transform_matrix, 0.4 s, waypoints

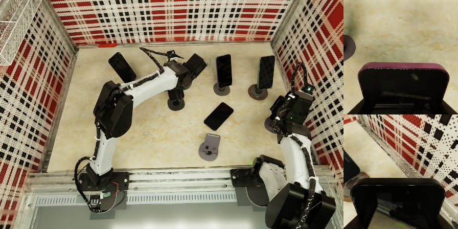R 250 -448 142, 67 -52 -53, -61 -79 1, 71. L 405 17 131, 64 20 -74, 28 -96 -2, 71. Camera -143 24 829, 47 0 -88, -2 -100 -2
right matrix: 0.424 -0.612 0.667 0.250 -0.315 -0.791 -0.525 -0.448 0.849 0.013 -0.528 0.142; gripper: 0.071
left matrix: 0.715 0.276 0.642 0.405 0.191 -0.961 0.201 0.017 0.672 -0.020 -0.740 0.131; gripper: 0.071

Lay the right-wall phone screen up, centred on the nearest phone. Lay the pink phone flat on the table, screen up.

right matrix: 0.486 -0.622 0.614 0.256 -0.399 -0.783 -0.477 -0.424 0.778 -0.013 -0.628 0.182; gripper: 0.031
left matrix: 0.789 0.239 0.566 0.386 0.173 -0.970 0.168 0.027 0.590 -0.035 -0.807 0.171; gripper: 0.031
